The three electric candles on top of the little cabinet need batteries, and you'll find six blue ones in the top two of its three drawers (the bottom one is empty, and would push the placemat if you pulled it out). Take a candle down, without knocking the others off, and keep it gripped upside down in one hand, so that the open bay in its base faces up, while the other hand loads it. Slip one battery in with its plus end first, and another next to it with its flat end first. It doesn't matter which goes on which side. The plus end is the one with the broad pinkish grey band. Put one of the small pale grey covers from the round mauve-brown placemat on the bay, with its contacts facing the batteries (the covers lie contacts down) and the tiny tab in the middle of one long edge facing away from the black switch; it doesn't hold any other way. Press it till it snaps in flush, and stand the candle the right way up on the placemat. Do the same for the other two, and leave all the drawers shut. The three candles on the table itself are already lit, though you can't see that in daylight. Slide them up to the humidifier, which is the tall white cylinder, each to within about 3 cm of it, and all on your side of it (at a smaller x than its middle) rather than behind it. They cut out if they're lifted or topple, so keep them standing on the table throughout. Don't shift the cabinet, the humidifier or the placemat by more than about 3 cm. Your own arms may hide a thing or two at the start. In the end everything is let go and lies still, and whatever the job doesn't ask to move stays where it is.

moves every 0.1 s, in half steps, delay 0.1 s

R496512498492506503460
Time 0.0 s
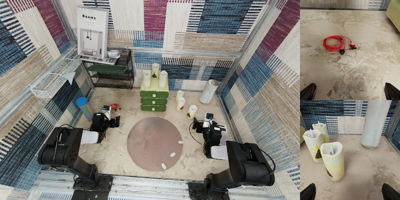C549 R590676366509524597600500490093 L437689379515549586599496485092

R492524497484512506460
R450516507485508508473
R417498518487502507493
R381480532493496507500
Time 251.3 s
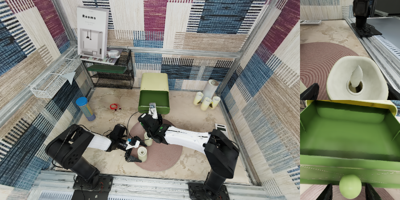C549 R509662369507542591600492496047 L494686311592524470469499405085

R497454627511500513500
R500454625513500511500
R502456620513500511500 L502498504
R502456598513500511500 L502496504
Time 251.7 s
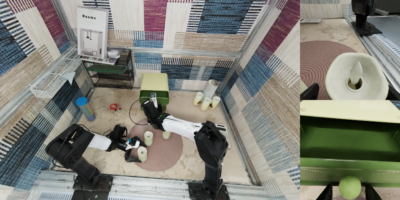C549 R510662385508542590600494494047 L494687311592525470469499405085

R502454578513502511500
R499456554513502509500
R500458540513502509500
R503462528511502507500
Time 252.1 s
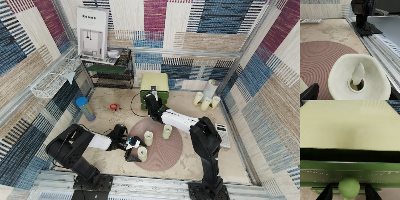C549 R511660397507541591600496494047 L494687312592525470469499405085

R502466522511502507500
R504466522511502507500
R504466522511502507500
R504468522511502507500
R504466522511502507500
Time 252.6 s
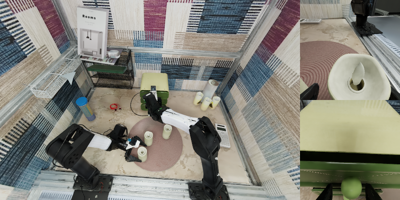C549 R510660398507541591600496495047 L494687312592525470469499405085

R504468518511502507500
R501474514509502505500
R499484506506502503500
R498492502
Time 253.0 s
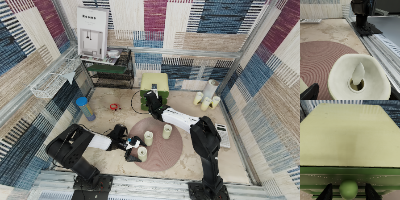C549 R511657400506538592600498494047 L494687312592525470469499405085

hold
R501496490502504502500 L491492487488500505500
R502496480502506502500 L481486474477502510500
R502498456 L478444476486504505500
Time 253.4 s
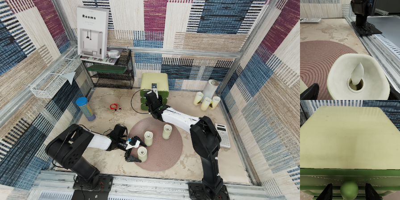C549 R511656401506537593600499494047 L494687311592525469469497405085

R504500435500504500500 L476408482500508498500
R501496428 L467396489505508493500
R499472434 L457408488502508496500
R505460453505502506500 L451446493492504499500
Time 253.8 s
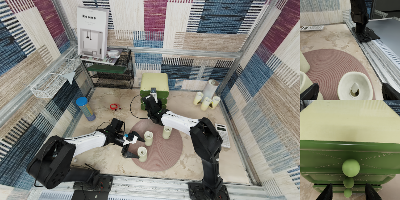C549 R509660394507538592600497494047 L491672314592526471469504405085

R513468465 L451470497486502499500
R513480473 L463486496484502500500
R512490477 L475490492486502497500
R510492477 L486490483489502495500
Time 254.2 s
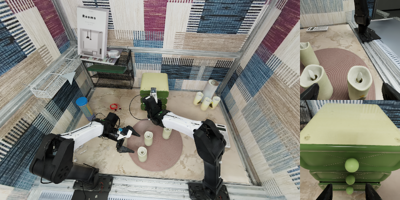C549 R509656392506536593600499494047 L485667318592527472470503405085

R510492477 L492488485491502495500
R510490479 L497490486491502495500
R510490479 L499490490491502495500
R506488481 L501490492491500495500
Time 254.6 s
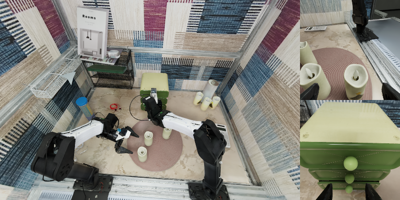C549 R509656391506537593600499494047 L483667317592528471469503405085

R505490487 L501490494489500495500
R505500493 L501492494491500495500
R506510497 L500494496494500497500
R504514500 L500496498
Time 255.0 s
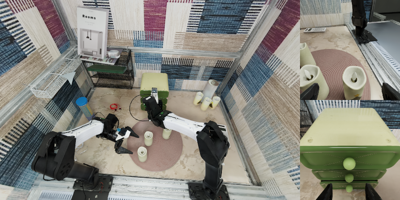C549 R510653389507535593600501493047 L484666316592525470469501405085

R502510500
R500504502
hold
hold
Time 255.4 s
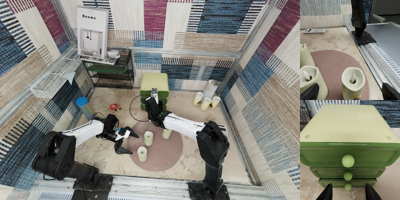C549 R510654388507537593600499493047 L484666315592524470469500405085

hold
hold
hold
hold
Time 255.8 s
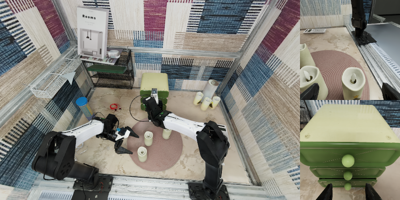C549 R510654388507537593600499493047 L484666316592524470469500405085

hold
hold
hold
hold
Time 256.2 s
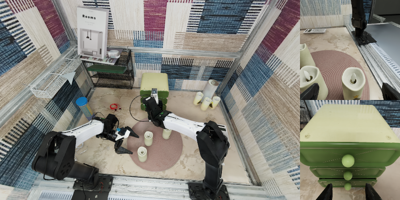C549 R510654388507537593600499493047 L484666316592524470469500405085

hold
hold
hold
hold
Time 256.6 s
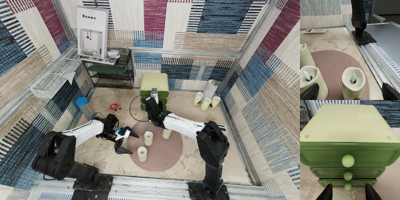C549 R510654388507537593600499493047 L484666316592524470469500405085

done
